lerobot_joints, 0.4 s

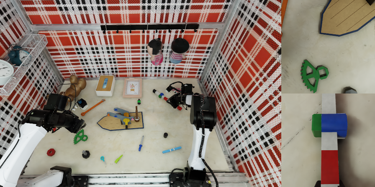R joints -6 128 81 -11 -35 -43, 515 -271 14, 50 51 -70, 72 -69 0, 16. L joints -8 62 62 -64 8 24, 241 245 205, 40 -20 -90, -55 -83 -7, 53. Camera -133 -64 879, 64 0 -77, -1 -100 -1
{"right_j1.pos": -6.5, "right_j2.pos": 128.3, "right_j3.pos": 80.9, "right_j4.pos": -10.6, "right_j5.pos": -35.2, "right_j6.pos": -42.8, "right_grip.pos": 17, "left_j1.pos": -8.3, "left_j2.pos": 61.5, "left_j3.pos": 61.7, "left_j4.pos": -64.4, "left_j5.pos": 8.0, "left_j6.pos": 24.0, "left_grip.pos": 57}

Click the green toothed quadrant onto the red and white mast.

{"right_j1.pos": -3.9, "right_j2.pos": 114.9, "right_j3.pos": 75.9, "right_j4.pos": -16.3, "right_j5.pos": -38.1, "right_j6.pos": -38.6, "right_grip.pos": 0, "left_j1.pos": -5.6, "left_j2.pos": 77.0, "left_j3.pos": 61.5, "left_j4.pos": -65.5, "left_j5.pos": 3.3, "left_j6.pos": 75.3, "left_grip.pos": 57}
